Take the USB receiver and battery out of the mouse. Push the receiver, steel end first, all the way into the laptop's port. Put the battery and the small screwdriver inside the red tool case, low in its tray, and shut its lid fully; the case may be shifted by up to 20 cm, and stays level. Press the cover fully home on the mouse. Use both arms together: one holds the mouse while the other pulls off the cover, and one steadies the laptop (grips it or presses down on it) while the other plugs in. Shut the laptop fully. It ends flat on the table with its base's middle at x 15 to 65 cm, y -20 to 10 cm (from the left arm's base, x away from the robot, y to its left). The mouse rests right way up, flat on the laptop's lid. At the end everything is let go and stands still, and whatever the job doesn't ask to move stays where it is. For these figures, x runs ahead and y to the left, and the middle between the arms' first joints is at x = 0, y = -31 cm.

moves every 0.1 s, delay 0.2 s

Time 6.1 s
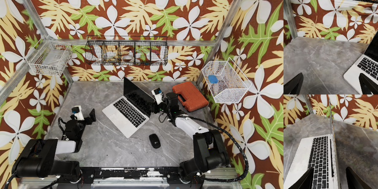C551 R514677380432539562572518567056 L412688369500514599599488501095

R502511501506498502500
R502508501506498502500
R503504501506499501500
R504502501505500500500
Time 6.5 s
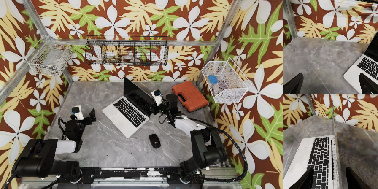C551 R513680381429535561569517570056 L412688369500514599599488501095

R505501500504500500500
R506503500
R506504499
R506505499
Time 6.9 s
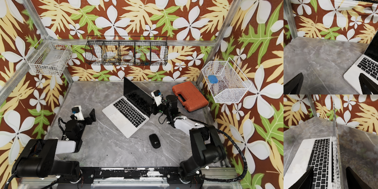C551 R512680381428533562568516571056 L412688369500514599599488501095

R504505499
R502502500
hold
hold
